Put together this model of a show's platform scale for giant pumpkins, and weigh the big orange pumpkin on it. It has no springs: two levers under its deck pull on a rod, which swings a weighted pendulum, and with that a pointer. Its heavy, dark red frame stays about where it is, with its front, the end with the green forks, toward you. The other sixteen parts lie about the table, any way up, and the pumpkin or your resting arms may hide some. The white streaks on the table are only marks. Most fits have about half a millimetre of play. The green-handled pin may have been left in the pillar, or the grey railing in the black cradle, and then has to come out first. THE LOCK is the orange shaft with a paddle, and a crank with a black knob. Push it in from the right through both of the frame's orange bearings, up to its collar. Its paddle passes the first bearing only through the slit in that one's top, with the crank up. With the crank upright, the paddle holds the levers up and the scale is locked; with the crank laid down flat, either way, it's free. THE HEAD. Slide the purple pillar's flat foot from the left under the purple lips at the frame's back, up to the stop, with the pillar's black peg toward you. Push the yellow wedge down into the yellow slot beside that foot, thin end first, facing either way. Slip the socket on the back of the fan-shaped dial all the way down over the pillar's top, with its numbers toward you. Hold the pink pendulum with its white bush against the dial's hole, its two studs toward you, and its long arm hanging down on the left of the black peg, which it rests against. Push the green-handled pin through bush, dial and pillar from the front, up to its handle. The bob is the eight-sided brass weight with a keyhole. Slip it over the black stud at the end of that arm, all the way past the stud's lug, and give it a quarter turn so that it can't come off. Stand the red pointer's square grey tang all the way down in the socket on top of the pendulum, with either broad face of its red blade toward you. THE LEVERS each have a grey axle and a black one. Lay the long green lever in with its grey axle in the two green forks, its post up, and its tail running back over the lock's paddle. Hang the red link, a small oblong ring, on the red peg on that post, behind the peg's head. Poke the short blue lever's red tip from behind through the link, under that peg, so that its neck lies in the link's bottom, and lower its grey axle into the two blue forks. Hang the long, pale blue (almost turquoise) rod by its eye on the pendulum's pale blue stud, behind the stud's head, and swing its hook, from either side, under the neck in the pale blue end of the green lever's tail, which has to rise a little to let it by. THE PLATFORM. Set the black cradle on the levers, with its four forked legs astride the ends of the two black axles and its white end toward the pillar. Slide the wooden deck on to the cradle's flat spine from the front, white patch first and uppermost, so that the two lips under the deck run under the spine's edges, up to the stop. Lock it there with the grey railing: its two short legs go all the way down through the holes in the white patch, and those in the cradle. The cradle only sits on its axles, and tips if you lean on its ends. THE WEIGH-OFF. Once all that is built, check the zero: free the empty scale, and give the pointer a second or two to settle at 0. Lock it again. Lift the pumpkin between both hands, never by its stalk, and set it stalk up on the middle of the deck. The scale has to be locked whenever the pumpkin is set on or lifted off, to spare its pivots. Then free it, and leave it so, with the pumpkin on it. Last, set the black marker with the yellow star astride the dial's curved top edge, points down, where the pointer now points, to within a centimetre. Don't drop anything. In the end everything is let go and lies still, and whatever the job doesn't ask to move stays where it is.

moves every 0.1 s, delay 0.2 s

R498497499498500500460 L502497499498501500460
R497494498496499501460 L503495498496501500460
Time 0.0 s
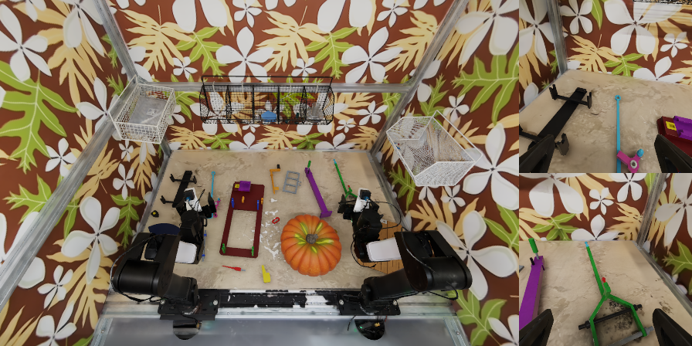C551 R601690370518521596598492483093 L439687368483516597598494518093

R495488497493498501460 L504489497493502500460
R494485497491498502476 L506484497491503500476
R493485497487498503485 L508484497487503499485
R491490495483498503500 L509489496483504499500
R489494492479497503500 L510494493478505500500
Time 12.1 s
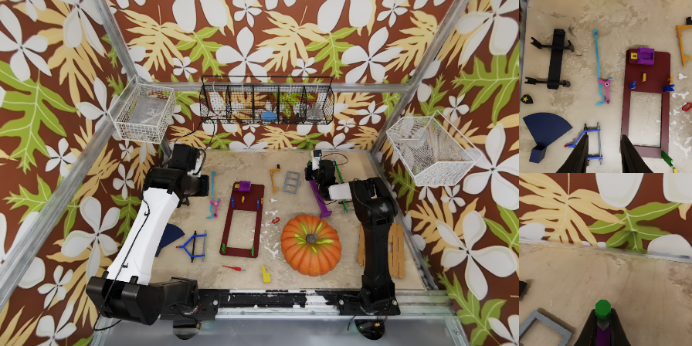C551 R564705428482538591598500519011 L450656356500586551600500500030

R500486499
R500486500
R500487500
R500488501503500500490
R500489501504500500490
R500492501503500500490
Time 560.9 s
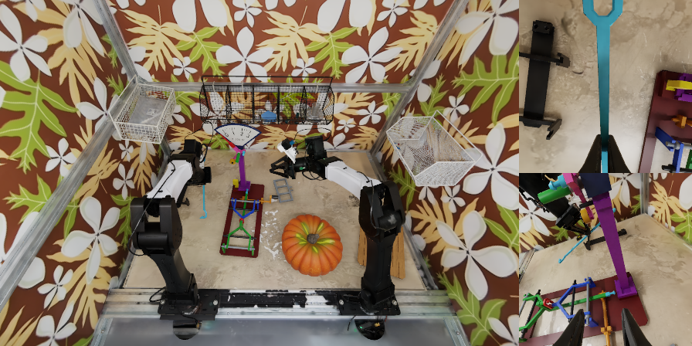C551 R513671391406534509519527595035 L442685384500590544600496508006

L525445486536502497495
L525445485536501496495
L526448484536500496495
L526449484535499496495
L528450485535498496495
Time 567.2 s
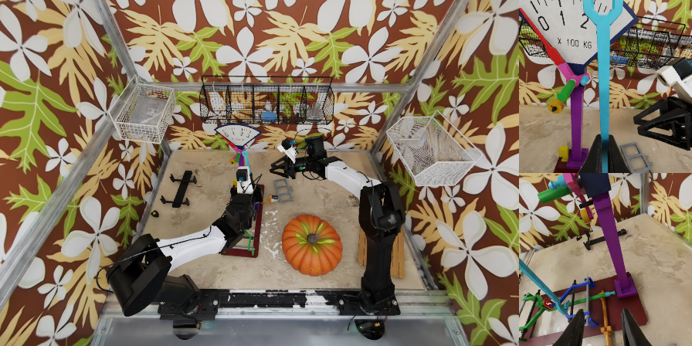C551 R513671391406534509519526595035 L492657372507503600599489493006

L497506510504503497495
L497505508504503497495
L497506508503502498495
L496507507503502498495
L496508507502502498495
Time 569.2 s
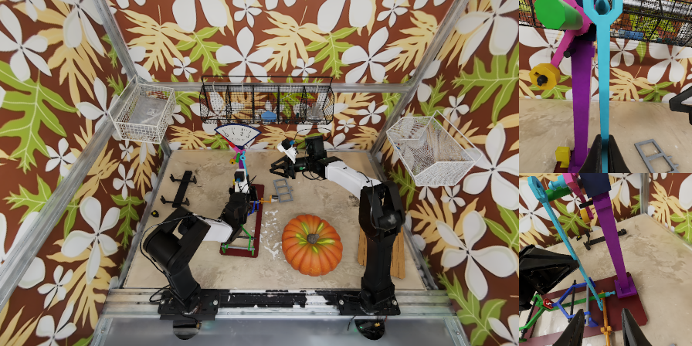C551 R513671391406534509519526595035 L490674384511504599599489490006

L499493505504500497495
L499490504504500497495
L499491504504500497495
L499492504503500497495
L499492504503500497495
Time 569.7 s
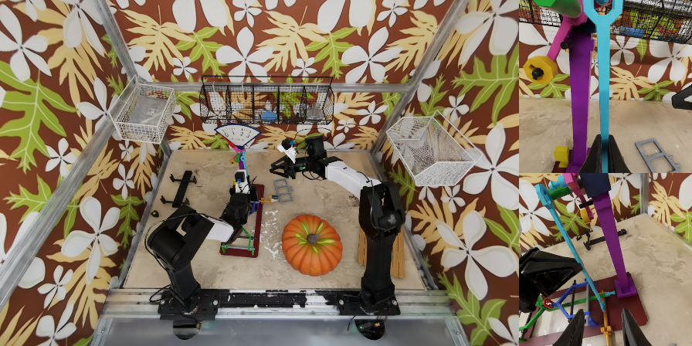C551 R513671391406534509519526595035 L490675384511503599599489490006

L499494503503500498495
L499497501
hold
hold
hold
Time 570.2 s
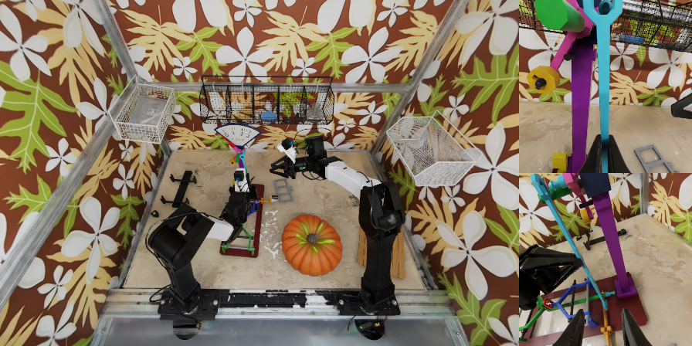C551 R513671391406534509519526595035 L490673385511500599599487489006

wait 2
L502502500
L504502500
L504502501499499500495
L503501502499498500495
L502500502499497500495
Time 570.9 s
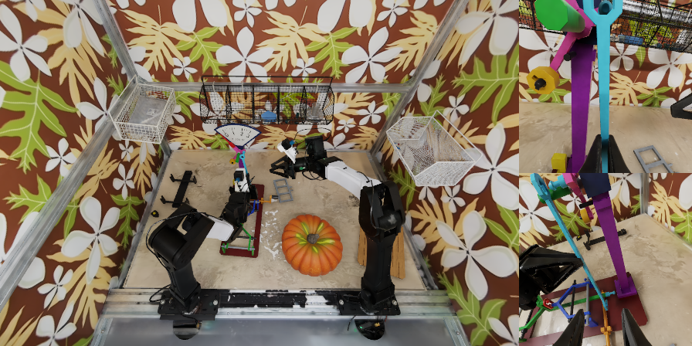C551 R513671391406534509519526595035 L490673385511500599599487489006

L502501502499497500495
L503503501498497501495
L503504500498498501495
L502504499
L502504499
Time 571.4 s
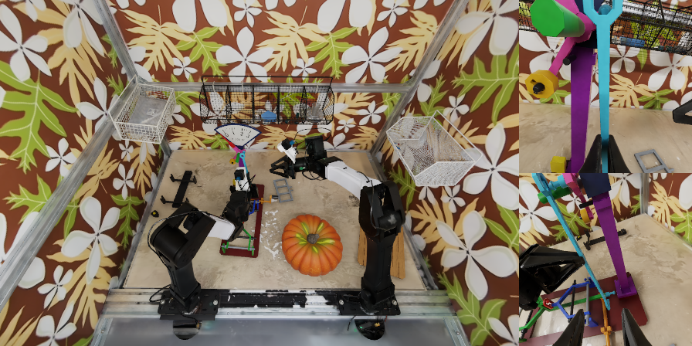C551 R513671391406534509519526595035 L490672386509499600599486491006

L502504499
L502504499
L501503500
hold
hold
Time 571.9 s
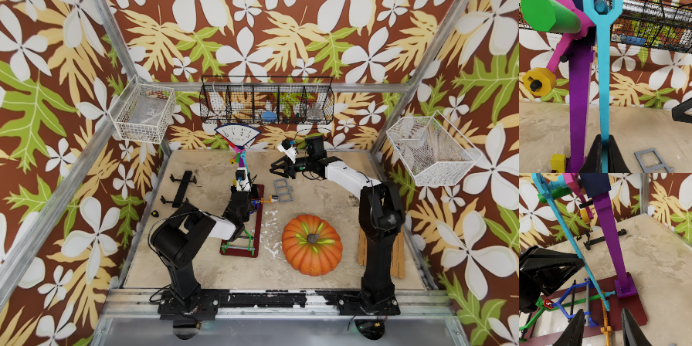C551 R513671391406534509519526595035 L490673386508500600599487492006

hold
hold
L499500502
L497500504
L497499505
L498499505
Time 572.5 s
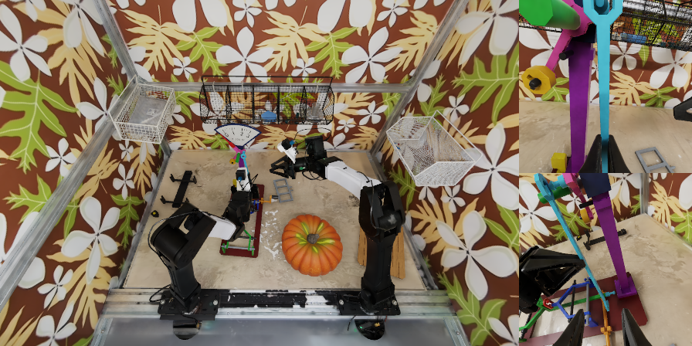C551 R513671391406534509519526595035 L490673386508501600599487492006

L498499505
L498500505
L499501505
L499501505
L499500505
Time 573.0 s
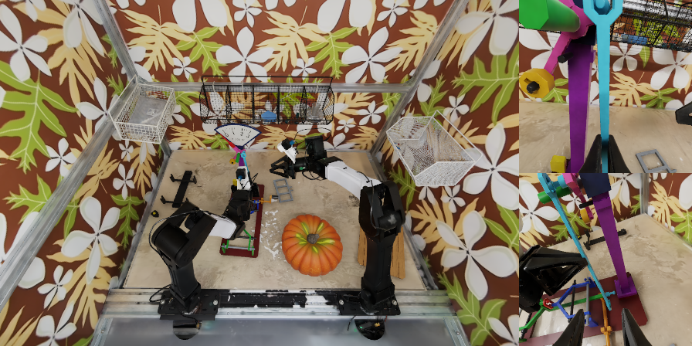C551 R513671391406534509519526595035 L490673387507501600599487493006

L499500505
L499500506
L499501506
L499501504
L499501503
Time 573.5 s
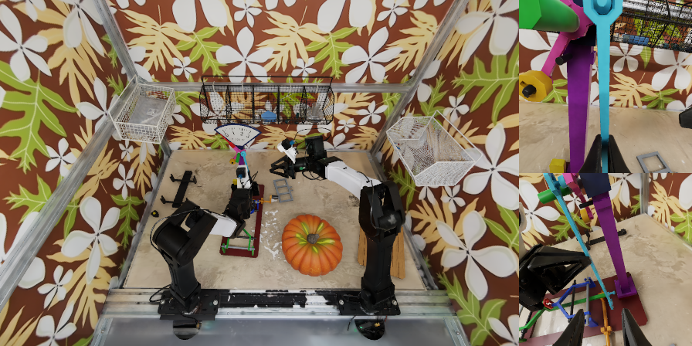C551 R513671391406534509519526595035 L490673389507501600599487493006

hold
hold
hold
hold
hold
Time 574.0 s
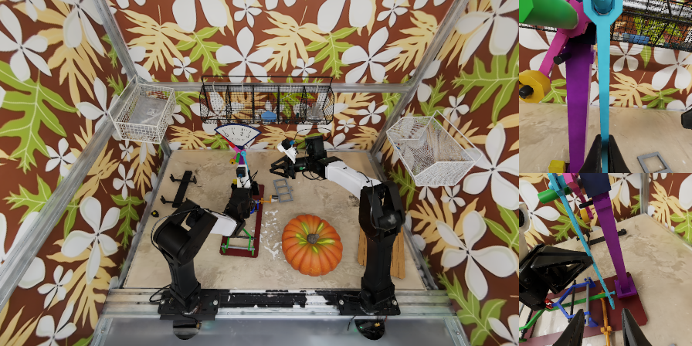C551 R513671391406534509519526595035 L490673390507501600599487493006

hold
hold
hold
hold
hold
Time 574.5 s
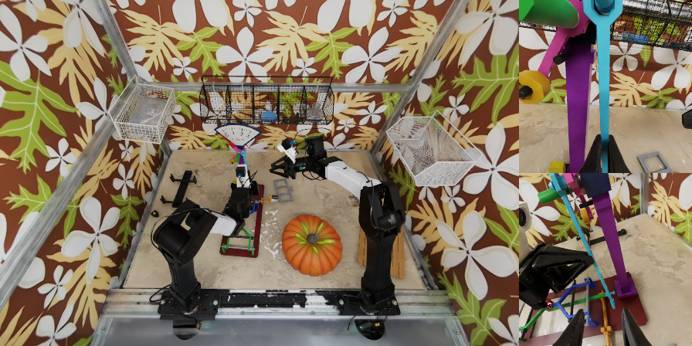C551 R513671391406534509519526595035 L490673390508501600599487492006

L502502499
L505504499500501500495
L503505499501501501495
L500504500
L497503500501500503495
L495503499501500506495
L493503499501500507495
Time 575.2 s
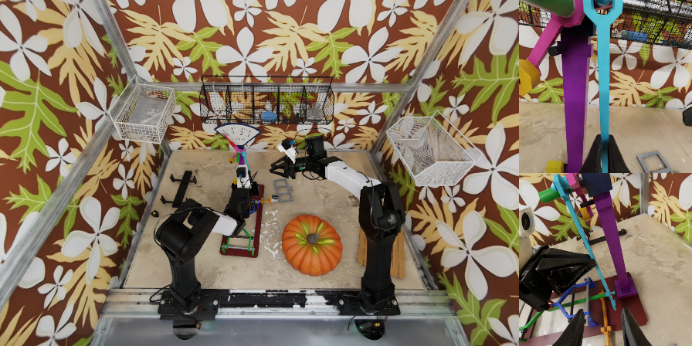C551 R513671391406534509519526595035 L491675390509501600599487491006

L493503498500500508495
L494505497500500507495
L494505496500500507495
L494505496500500507495
L494505496500500507495
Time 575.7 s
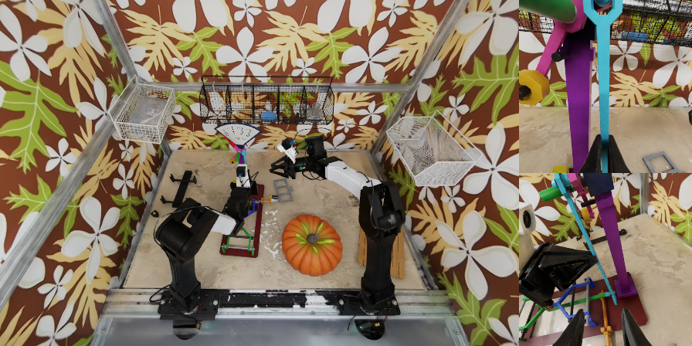C551 R513671391406534509519526595035 L489674391509500600599493491006

L494503496499500506495
L495501495499499505495
L495501495499499504495
L495502495499499504495
L495502495499499504495
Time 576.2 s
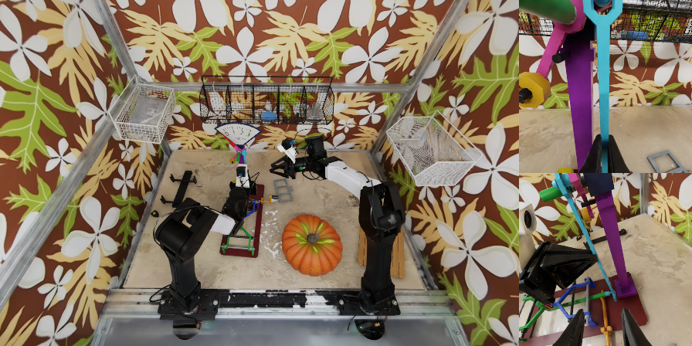C551 R513671391406534509519526595035 L489674391509500600599496490006

L495502495499499504495
L495502495499499504495
L496501496499499503495
L497498497
L498498498
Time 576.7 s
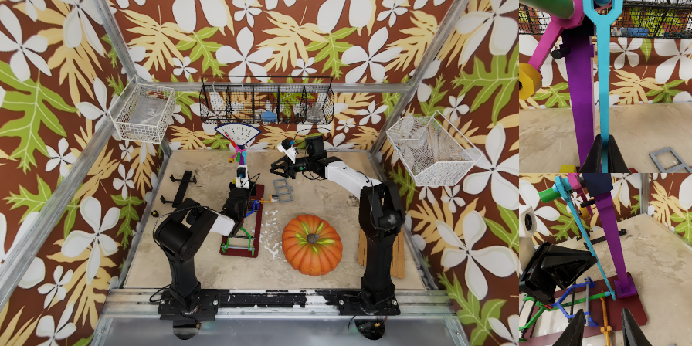C551 R513671391406534509519526595035 L488675390509501600600499491006

hold
hold
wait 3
L500500500500500499516
L500500500500500499516
L500500500500500499512
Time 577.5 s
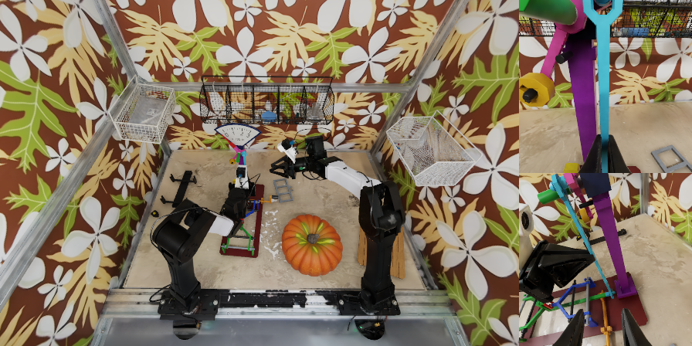C551 R513671391406534509519526595035 L487675390509501600600500491008

hold
hold
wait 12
L501499492501501500505
L502499483501501500505
L499501477
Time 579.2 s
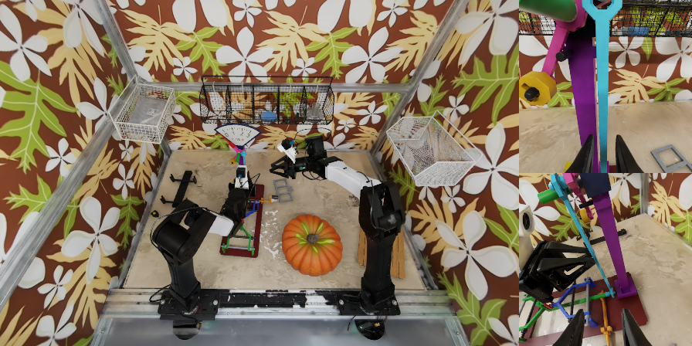C551 R513671391406534509519526595035 L487675390509501600600499491022

L498499475
L489500482498501500500
L482503489495500500500
L473510498490500501500
L466521505485501502500
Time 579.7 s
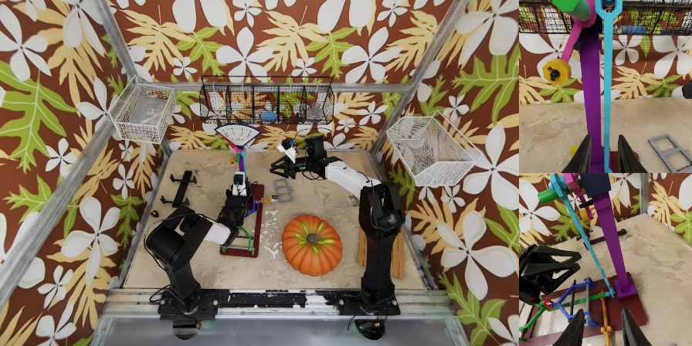C551 R513671391406534509519526595035 L484675382509501600600499491025

L472528506484502503500
L474534506481504504500
L476536506480505504500
L473535506479505503500
L470532507480505502500
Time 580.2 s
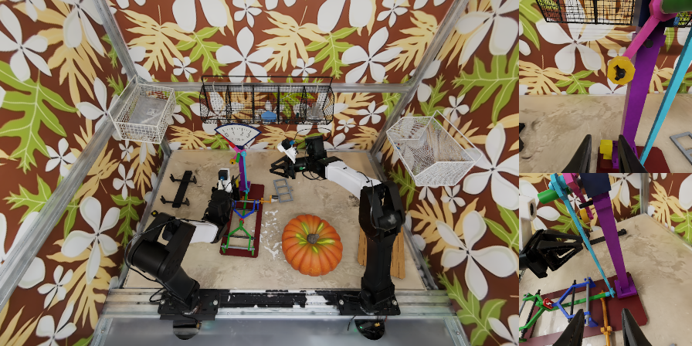C551 R513671391406534509519526595035 L469679385505514599600499495025

L472528509480506501500
L473525510481506501500
L473524509481506501500
L473526508480506502500
L473529507480507502500
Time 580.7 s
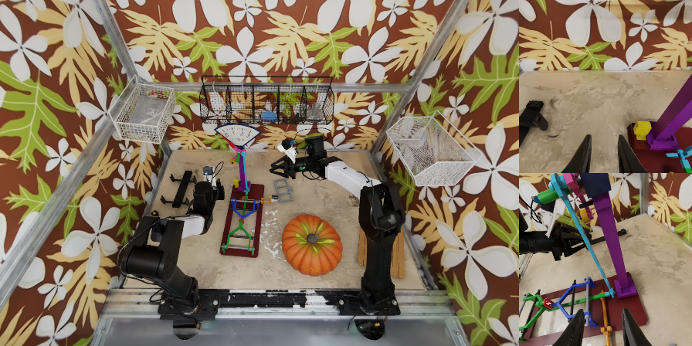C551 R513671391406534509519526595035 L452687389503534594600498497025

L472533507479507502500
L472538506477507502500
L473538505477506501500
L472536505478506501500
L473534504479506501500
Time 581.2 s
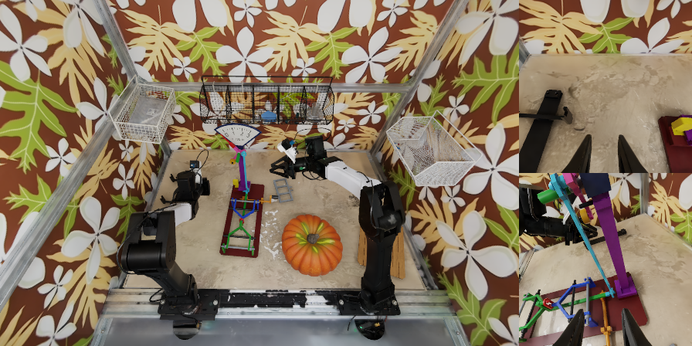C551 R513671391406534509519526595035 L437693394503551586600498497025

L475533502480506501500
L485529499483506500500
L489527498484506499500
L492524498486505499500
L491522499487504499500
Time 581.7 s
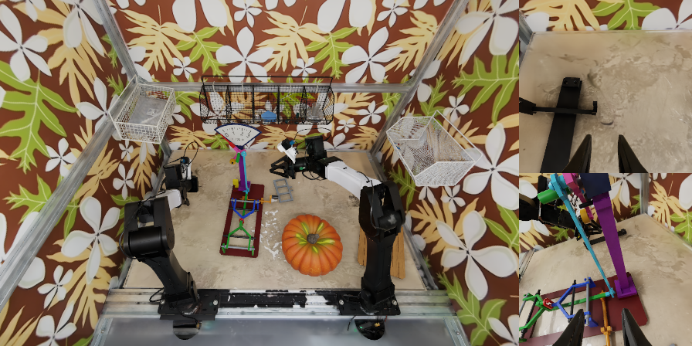C551 R513671391406534509519526595035 L425699397503565576600499496025

L492520498489504499500
L495519497490504499500
L498517497491504499500
L501517499493504499500
L502517501494504498500
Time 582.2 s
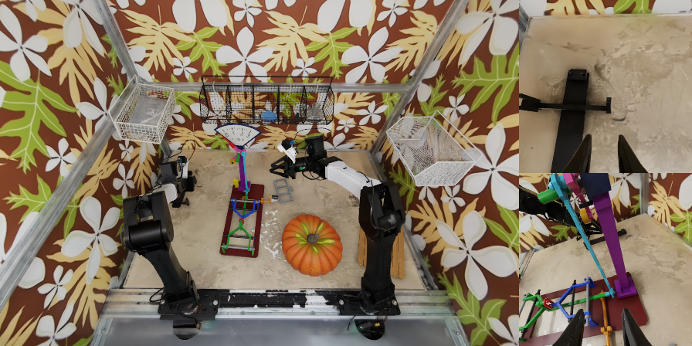C551 R513671391406534509519526595035 L420702398503571570600499496025

L502518502495503498500
L501518503495503498500
L501514502496503499500
L502510502497503499500
L502508500497502499500
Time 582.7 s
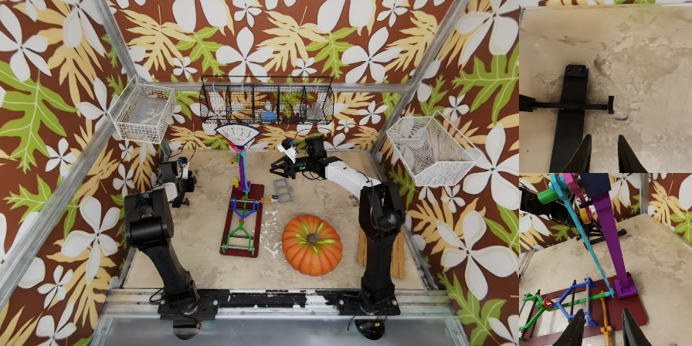C551 R513671391406534509519526595035 L420705399504573568600499495025

L502508500497502499500
L502508500497502499500
L502508500497502499500
L502508500497502499500
L502507498497502499500
L502504498
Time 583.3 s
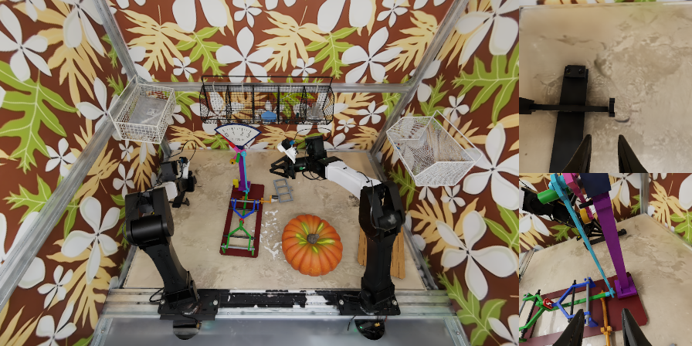C551 R513671391406534509519526595035 L420706399505574567600499494025

L501502499
hold
hold
hold
hold
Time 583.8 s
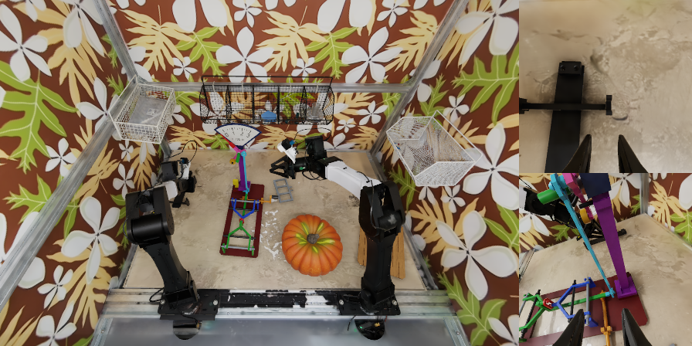C551 R513671391406534509519526595035 L421707399506575566600498493025

L503504505501500501500
L507508510501501502500
L507507510
L505506513502500503500
L503502514503500503500
L501500514504499503500
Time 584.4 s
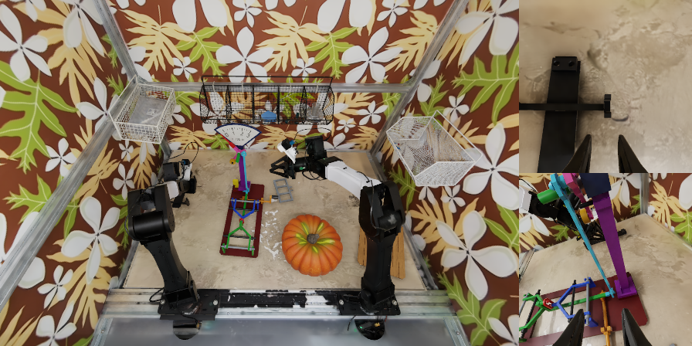C551 R513671391406534509519526595035 L422712399507577564600497492025

L500500512503499502500
L501501511503499502500
L501501512503499502500
L501501510503499502500
L502501510503499502500
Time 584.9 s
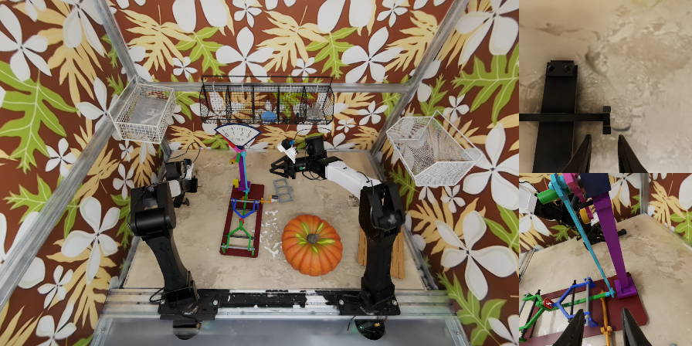C551 R513671391406534509519526595035 L422714403507576564600499492025

L502501511503499502500
L502499511503499502500
L502498509503499501500
L501496507503499501500
L501495506503499501500
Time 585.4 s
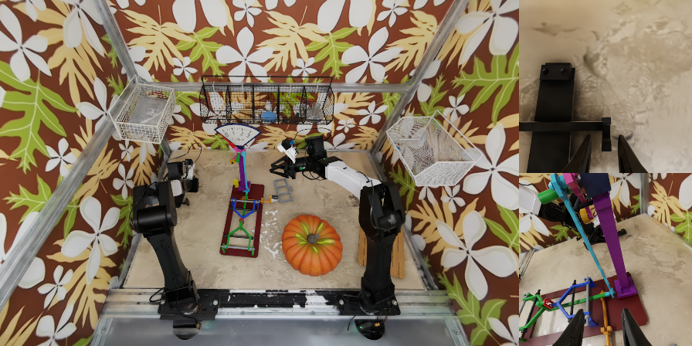C551 R513671391406534509519526595035 L422716404506576564600499491025

L501496506503499501500
L501496505503499501500
L501497505
L501498503
hold
hold
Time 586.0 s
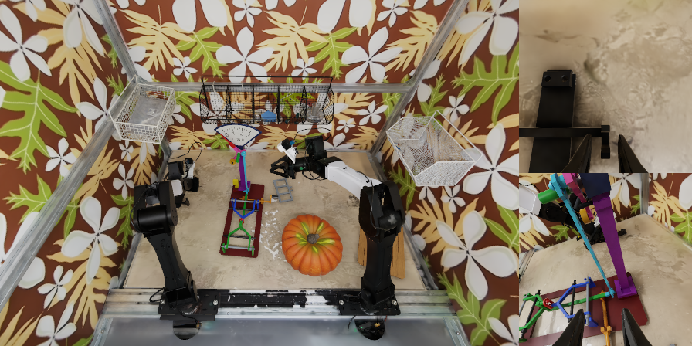C551 R513671391406534509519526595035 L422714406506575566600500491025

hold
L500501498
L500501498
L500501498
L500501498
L500501498
L500501498
L500501498
L500502498499500500475
L500501499499500500475
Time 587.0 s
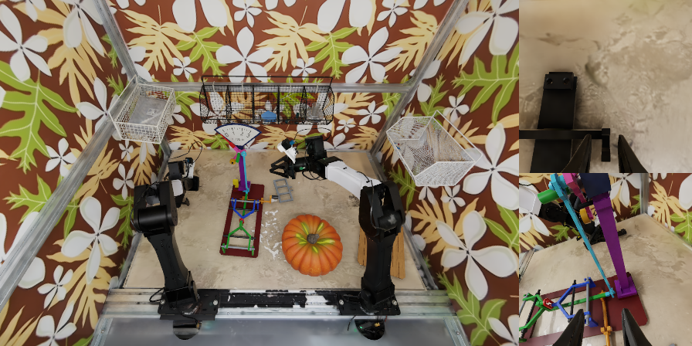C551 R513671391406534509519526595035 L422714406505574567600500492025

L500501499499500500491
L500501499499500500495
L500501499499500500495
L500501499499500500495
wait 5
L500501499500500500521
L500501499500500500521
L500500499500500500516
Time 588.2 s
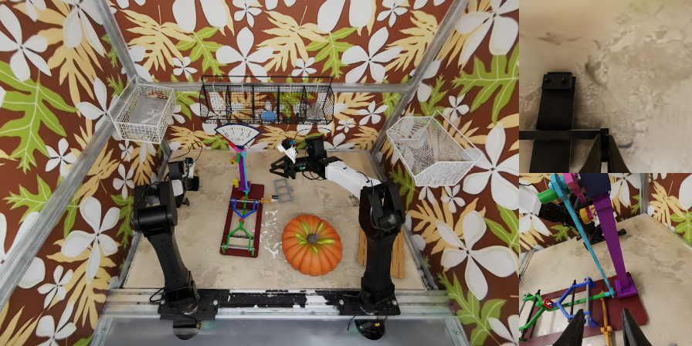C551 R513671391406534509519526595035 L422714406505575566600500492009

L500500501
hold
hold
hold
hold
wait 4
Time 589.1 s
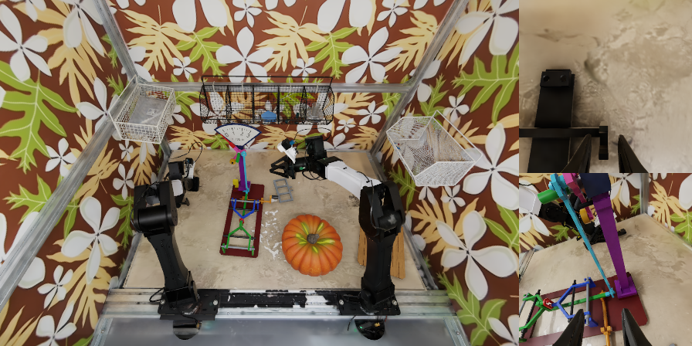C551 R513671391406534509519526595035 L422715405505575566600500492025

hold
L498495494
L496490489
L496485484
L497476483
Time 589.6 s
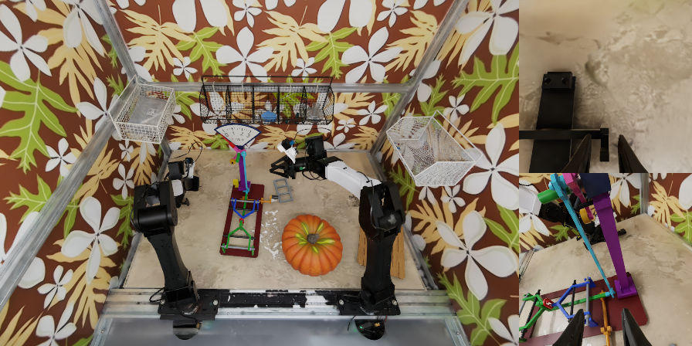C551 R513671391406534509519526595035 L422715405505575566600500492025

L497469485
L497469486
L499478489
L500486490
L500491492
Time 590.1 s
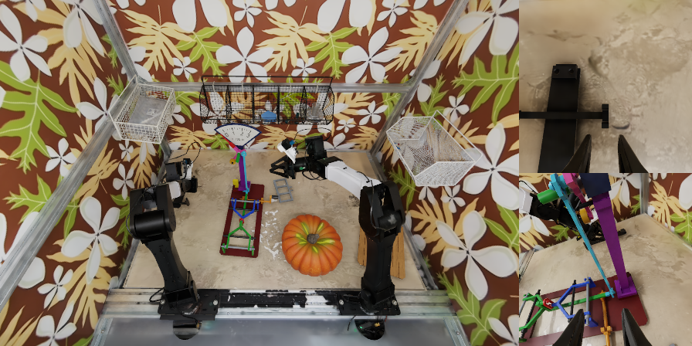C551 R513671391406534509519526595035 L421710401504574567600501493025

L500491493
L500490494
L500490495
L500490496
L500493498
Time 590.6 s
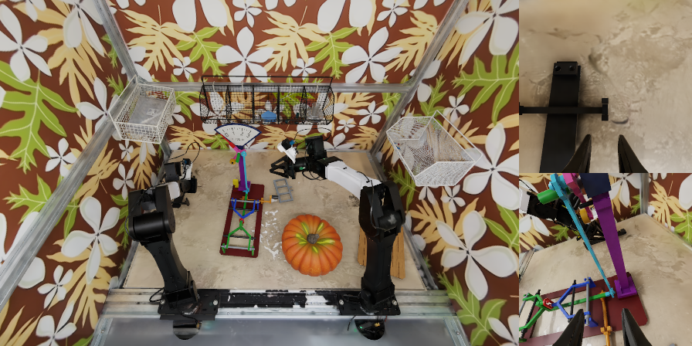C551 R513671391406534509519526595035 L421709399504575566600500493025

L501498499
hold
hold
hold
hold
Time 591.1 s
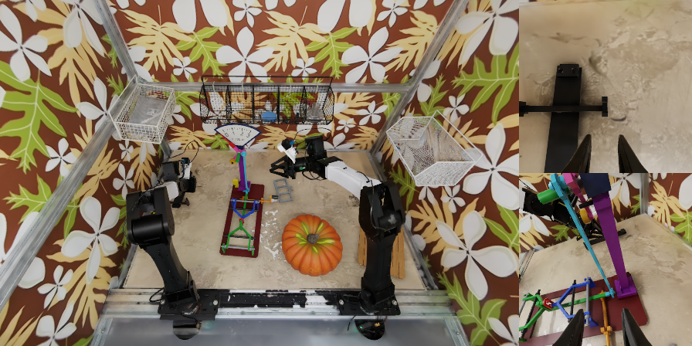C551 R513671391406534509519526595035 L421707399505575566600500492025

L501507506
L503511510
L504514513
L502516515
L501513518
L501508519
L500505520503498501500
L500504517503498501500
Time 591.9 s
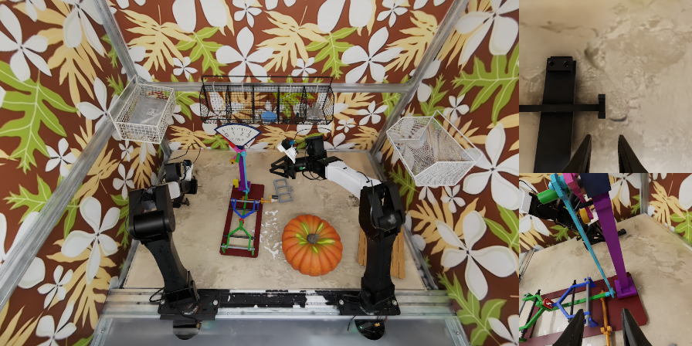C551 R513671391406534509519526595035 L422712400506576564600499491025

L499506517503498501500
L499507516502498501500
L499507516
L499505515
L499503513502498500500
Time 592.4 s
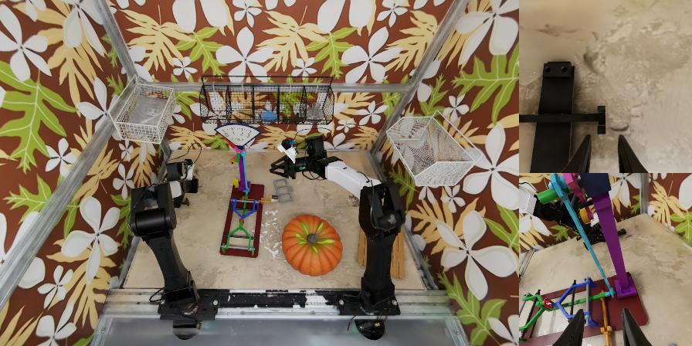C551 R513671391406534509519526595035 L422713402506576565600500491025

L499502512502498500500
L499502511
L499502511
L499503511
L500502509
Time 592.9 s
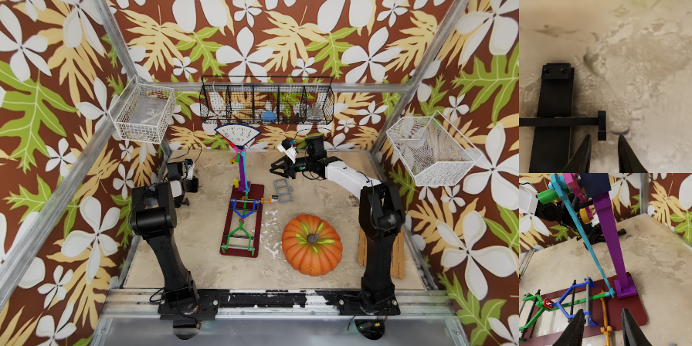C551 R513671391406534509519526595035 L422714403506576565600499492025

L500501505
L500500503
L499499502
hold
hold
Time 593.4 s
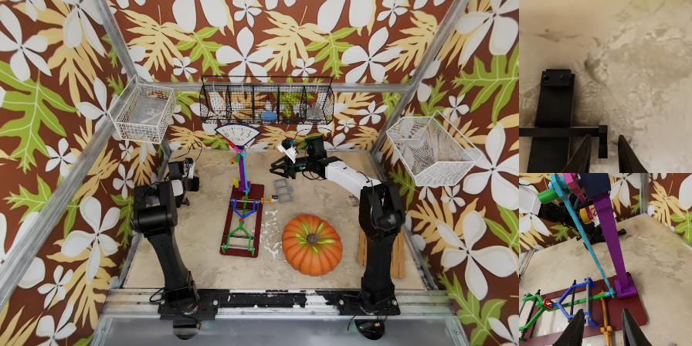C551 R513671391406534509519526595035 L422714406505575566600500493025

hold
L500501499500500500475
L500501499500500500475
L500501499500500500491
L500501499500500500495
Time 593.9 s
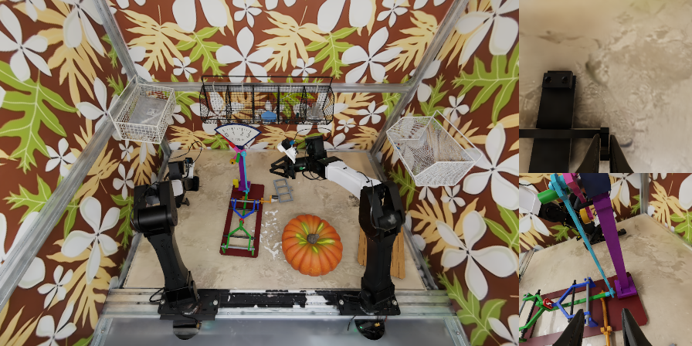C551 R513671391406534509519526595035 L422714406505575566600500493006

L501501499500501500495
L501501499500501500495
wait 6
L501501499
hold
L500501498
L500501498
L500501499
hold
hold
R495498492497501502521 L501493499
R491495485493503504521 L501485499
R487492475488506506512 L501475498
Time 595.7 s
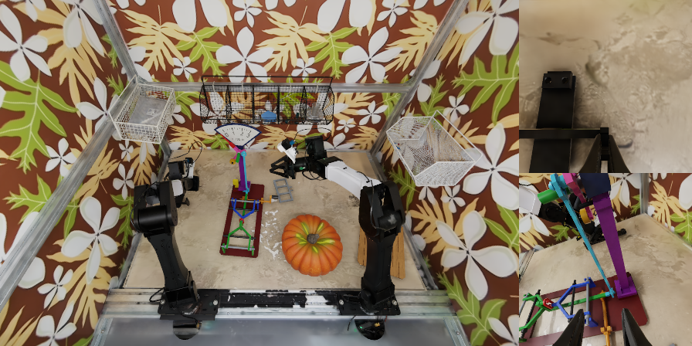C551 R513671391406534510519527594044 L422714406505574567600500493006

R483481469485509508500 L500464497
R480471467485511511500 L502456494
R480467469485513512500 L503450493
R483470474485514512500 L506448485504497496495
R485474478484514511500 L509450476504495491495
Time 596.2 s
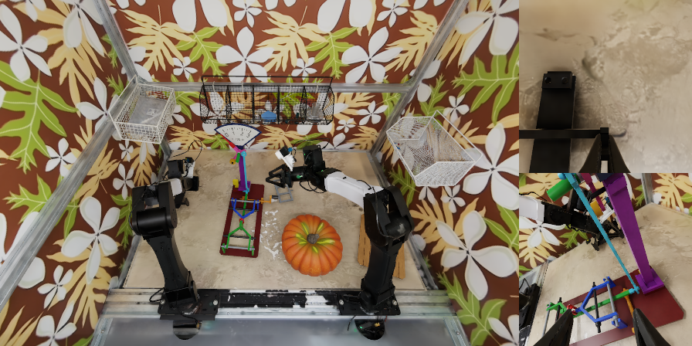C551 R508671378405530511525548584056 L423710403506576564600499491006

R488478484487512510500 L510460473502495489495
R490480486488511509500 L513466470501495486495
R491480485489511509500 L515468468501494484495
R490480483489511509500 L516466464501494482495
R492482488493508507500 L511469474501495487495
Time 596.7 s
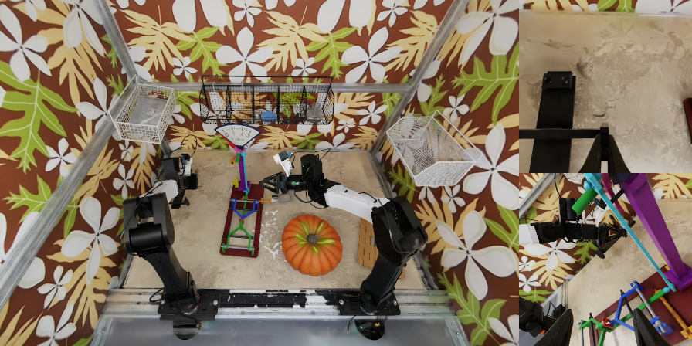C551 R503667369405524517530566569056 L428698394514573567599487494006

R492481488493509507500 L512466477502495486495
R493482487491510508500 L514468474502494485495
R492484481489510508500 L516467467501494482495
R490481479489510509500 L517462466501494481495
R490480480488512509500 L517459468502494480495
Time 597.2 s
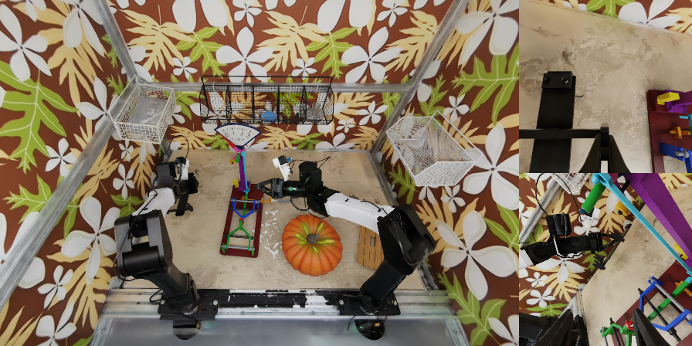C551 R500664361405522522530578555056 L435689383523569569595470498006

R492480483488512509500 L518463469501494481495
R492481482488513509500 L519465468500494480495
R492481483487513510500 L519465469499494479495
R493484484488512509500 L518468471499494480495
R493483484487513510500 L519467471499494479495
